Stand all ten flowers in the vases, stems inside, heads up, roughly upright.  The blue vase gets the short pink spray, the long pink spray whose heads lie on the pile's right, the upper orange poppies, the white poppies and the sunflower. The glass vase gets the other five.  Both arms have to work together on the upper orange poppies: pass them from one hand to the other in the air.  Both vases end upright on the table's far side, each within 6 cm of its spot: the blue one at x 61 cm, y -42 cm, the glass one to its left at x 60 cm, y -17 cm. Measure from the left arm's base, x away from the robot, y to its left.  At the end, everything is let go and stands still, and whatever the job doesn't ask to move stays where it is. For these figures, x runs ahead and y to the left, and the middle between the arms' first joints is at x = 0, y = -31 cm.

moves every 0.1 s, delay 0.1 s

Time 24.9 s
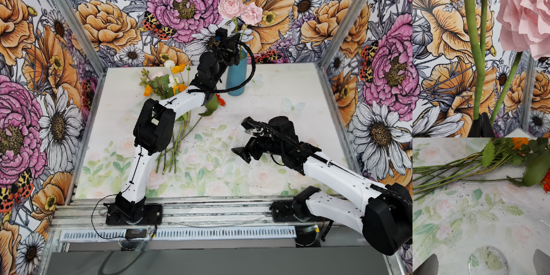C561 R523691352429555544554504584094 L526641436554472579581493442003

R499493507504502501500 L506519513496500504498
R500495505504502501500 L507524515494500505498
R499495504503501501500 L506519513495500504498
R499497503502501501460 L506524513493500506498
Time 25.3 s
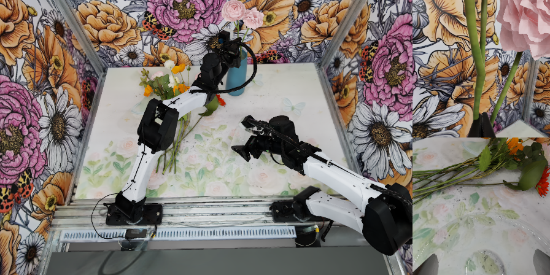C561 R523690353429553547556502583094 L528648440555478581581493442003

R499499501501500500460 L505525512492500507498
R500500500500500500474 L504517510493500505498
R501500500500500500479 L504516508494500505498
R501501500500500500479 L504514507494501505498
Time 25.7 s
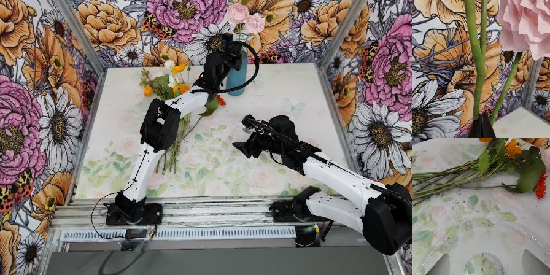C561 R523690354429552547556501583072 L529655442556488582582492443003

R500501500500500500479 L504514506494501505498
L503511505496501504498
L503509504497501503498
L503508504497501503498
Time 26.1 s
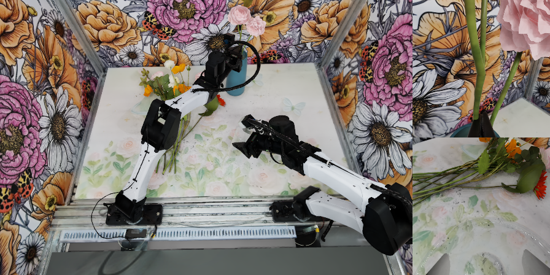C561 R523690354429552547556501583072 L530659443556496583582492444003

L503507504497501503498
L503506504497501503498
L503506503497501503498
L503504503
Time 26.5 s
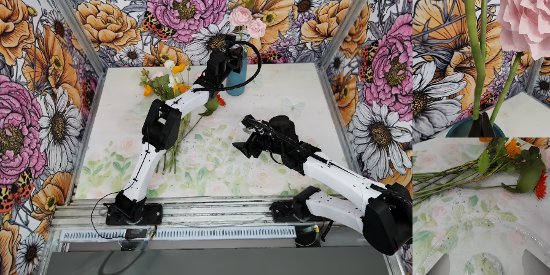C561 R523690354429552547556501583072 L531662444556501583582492444003

L503502502
L502500502
L502499501501501500526
L502499501501501500526
